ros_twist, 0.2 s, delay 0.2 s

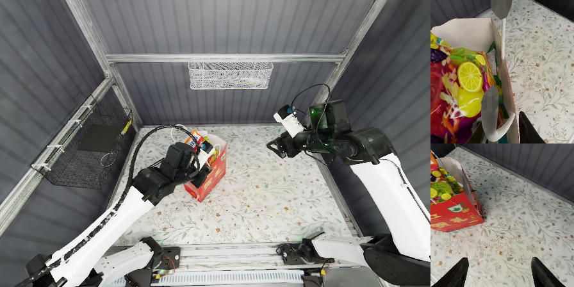R 305 -165 365, 60 40 -69, 56 -83 0, 68. L 261 91 264, 54 -53 -66, -70 -71 -1, 29. Camera -51 62 797, 63 -1 -78, -3 -100 0

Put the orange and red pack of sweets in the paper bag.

right_twist: {linear: {x: 0.000, y: 0.000, z: 0.000}, angular: {x: 0.00, y: 0.00, z: 0.00}}
right_gripper: {position: 0.068}
left_twist: {linear: {x: 0.001, y: 0.000, z: 0.002}, angular: {x: 0.00, y: 0.00, z: 0.00}}
left_gripper: {position: 0.030}
